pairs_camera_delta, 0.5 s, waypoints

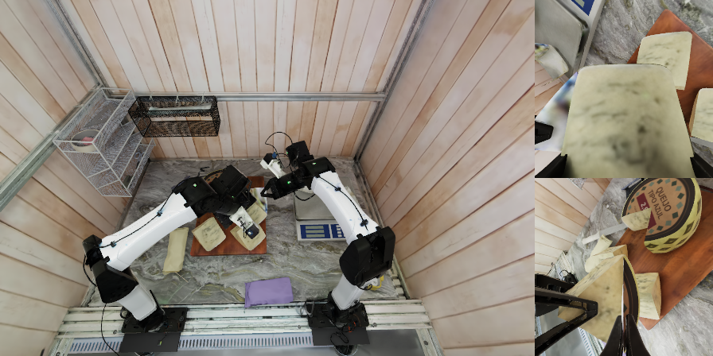R -10 53 765, -74 35 57, 56 -14 81, 1. L -84 105 747, 28 25 93, -73 68 3, 86. Camera 890, 0 -63 -77

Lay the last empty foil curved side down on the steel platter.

R: position x=+4 y=+3 z=+19 rotation rx=+0.4 ry=+0.3 rz=-0.2 grip=-1 | L: position x=-7 y=-4 z=-20 rotation rx=-0.1 ry=-0.1 rz=+0.4 grip=-2
